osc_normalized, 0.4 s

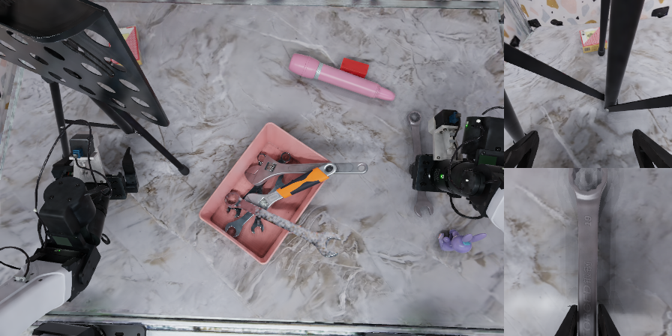R 349 -326 25, 36 10 -93, -1 -99 -11, 18. L 352 301 66, 89 11 -45, 7 -99 -11, 93. Camera 149 0 755, 26 2 -97, 3 -100 -1

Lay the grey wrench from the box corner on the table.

[-0.001, -0.001, -0.003, 0.001, -0.001, 0.000, 1.00, 0.000, 0.000, 0.000, 0.000, 0.000, 0.000, -1.00]
